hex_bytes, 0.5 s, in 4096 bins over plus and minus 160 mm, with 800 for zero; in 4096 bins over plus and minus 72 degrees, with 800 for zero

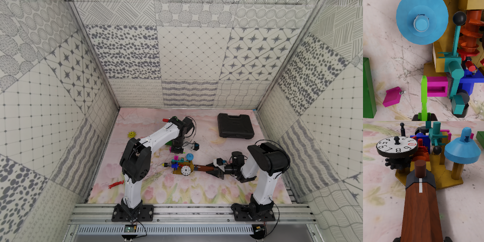R 176 865 339, -96 27 11, 11 1 99, 32. L -9 778 411, -1 100 0, -12 0 -99, 9. Camera 888, 1 77 64, 100 -2 0

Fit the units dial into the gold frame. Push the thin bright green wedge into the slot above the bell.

8017FA7FF7FD7FC7FFFFF7D07E293880F8047EEFFF
